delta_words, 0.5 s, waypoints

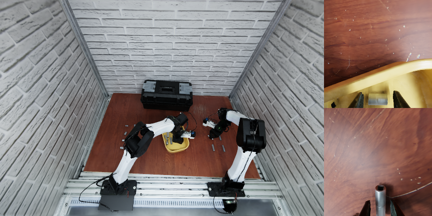R 374 872 440, -25 96 -12, 71 27 65, 24. L 140 857 403, 34 94 -4, -12 0 -99, 38. Camera 891, 1 78 63, 100 -1 0

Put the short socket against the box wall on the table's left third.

R right 0 open 1 L left 8 down 16 tipleft 1 close 1
